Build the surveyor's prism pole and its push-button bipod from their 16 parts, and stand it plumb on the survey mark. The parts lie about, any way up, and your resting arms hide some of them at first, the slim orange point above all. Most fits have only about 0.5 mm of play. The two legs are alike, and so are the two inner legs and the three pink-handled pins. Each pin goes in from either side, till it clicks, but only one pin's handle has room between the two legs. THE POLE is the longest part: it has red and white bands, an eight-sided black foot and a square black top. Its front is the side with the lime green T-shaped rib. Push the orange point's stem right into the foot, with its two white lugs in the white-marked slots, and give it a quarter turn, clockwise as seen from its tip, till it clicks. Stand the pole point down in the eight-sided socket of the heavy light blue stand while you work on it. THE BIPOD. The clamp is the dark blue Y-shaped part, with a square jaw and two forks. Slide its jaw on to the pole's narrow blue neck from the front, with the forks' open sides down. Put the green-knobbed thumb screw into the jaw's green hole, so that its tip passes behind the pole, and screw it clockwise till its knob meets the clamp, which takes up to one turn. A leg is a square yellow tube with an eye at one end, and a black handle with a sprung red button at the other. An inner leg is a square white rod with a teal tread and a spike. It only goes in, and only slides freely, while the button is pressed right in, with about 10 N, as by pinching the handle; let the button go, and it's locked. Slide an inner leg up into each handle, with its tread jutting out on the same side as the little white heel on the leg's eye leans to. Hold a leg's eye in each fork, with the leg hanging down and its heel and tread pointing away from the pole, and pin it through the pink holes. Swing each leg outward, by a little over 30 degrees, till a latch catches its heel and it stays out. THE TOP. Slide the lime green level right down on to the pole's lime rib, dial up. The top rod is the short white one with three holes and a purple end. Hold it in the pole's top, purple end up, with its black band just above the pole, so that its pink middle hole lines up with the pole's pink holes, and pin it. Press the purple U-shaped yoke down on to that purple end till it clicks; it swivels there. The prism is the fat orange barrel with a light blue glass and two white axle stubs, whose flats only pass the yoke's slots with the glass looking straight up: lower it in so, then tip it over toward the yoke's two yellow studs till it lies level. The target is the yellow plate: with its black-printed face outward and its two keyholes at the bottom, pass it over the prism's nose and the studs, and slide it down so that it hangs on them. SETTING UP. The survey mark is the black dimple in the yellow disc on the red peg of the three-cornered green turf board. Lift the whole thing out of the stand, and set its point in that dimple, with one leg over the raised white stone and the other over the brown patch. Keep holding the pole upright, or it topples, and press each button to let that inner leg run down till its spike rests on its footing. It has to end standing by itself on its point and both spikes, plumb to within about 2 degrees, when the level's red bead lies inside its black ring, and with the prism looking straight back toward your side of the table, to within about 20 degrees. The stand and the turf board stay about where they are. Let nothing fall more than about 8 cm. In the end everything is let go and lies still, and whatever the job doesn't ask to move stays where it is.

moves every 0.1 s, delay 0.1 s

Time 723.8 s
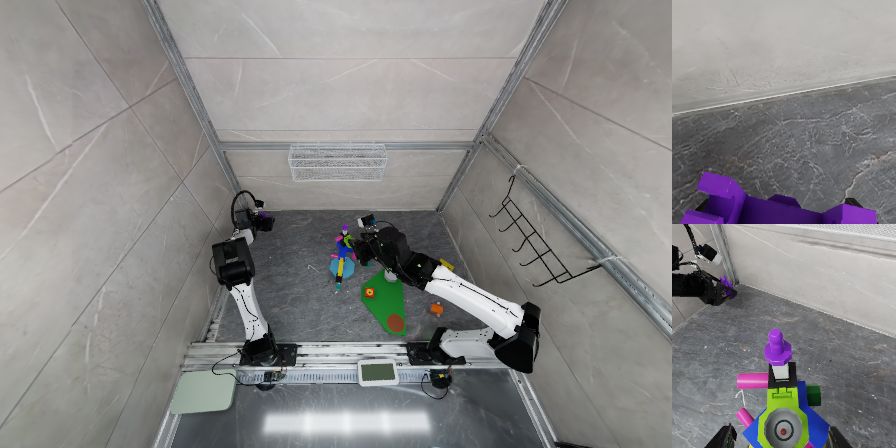C550 R517650357445537575582509556053 L413700428519550584597501477069

R499491502510503513500 L523463482503503502490
R500491501511503514500 L525466479502503502490
R503498497511503515500 L531465474501503502490
R502496499508502512500 L525465481502503502490
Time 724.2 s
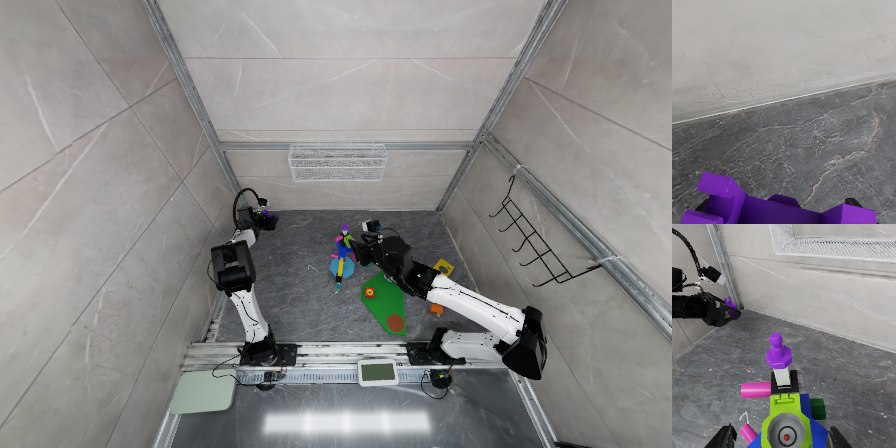C550 R517650356443524579582513556053 L420694423521550584597502474069

R501492500509502513500 L525461481503503502490
R501490499510502514500 L525464478502503501490
R503497496510503515500 L530466472500503501490
R502497497507502511500 L525471478
